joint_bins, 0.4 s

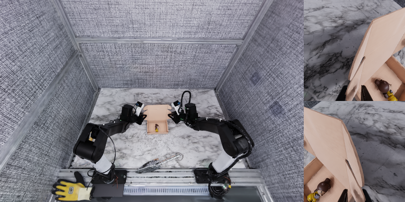R joints 20 99 46 18 -28 -1, 384 -82 101, 52 68 -51, 67 -70 -25, 19. L joints -18 94 42 16 25 0, 375 109 102, 57 -63 -53, -60 -76 25, 19. Camera -129 60 881, 64 -1 -77, 0 -100 1

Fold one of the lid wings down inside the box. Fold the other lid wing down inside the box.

162 117 128 115 199 157 49 93 121 132 111 57 96 50
